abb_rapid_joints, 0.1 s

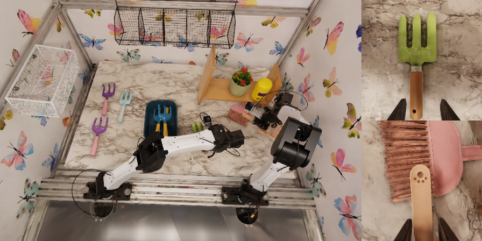R joints -23 103 66 -37 -18 -79, 365 -395 47, 36 20 -91, 82 -54 20, 33. L joints -72 140 128 -74 -28 -85, 229 -140 73, 46 8 -88, 23 -97 4, 43. Camera -126 -6 914, 48 0 -88, 3 -100 2
T_ROB_R: MoveAbsJ [-22.6,103.2,65.7,-36.5,-18.4,-79.4], vmax, fine, tool0;
T_ROB_R: g_MoveTo 33.4;
T_ROB_L: MoveAbsJ [-71.6,139.8,128.3,-73.5,-27.8,-85.1], vmax, fine, tool0;
T_ROB_L: g_MoveTo 43.2;

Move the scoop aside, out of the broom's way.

T_ROB_R: MoveAbsJ [-22.6,102.6,66.2,-36.9,-18.8,-79.4], vmax, fine, tool0;
T_ROB_R: g_MoveTo 26.9;
T_ROB_L: MoveAbsJ [-71.7,140.3,128.7,-76.4,-27.6,-85.2], vmax, fine, tool0;
T_ROB_L: g_MoveTo 43.9;
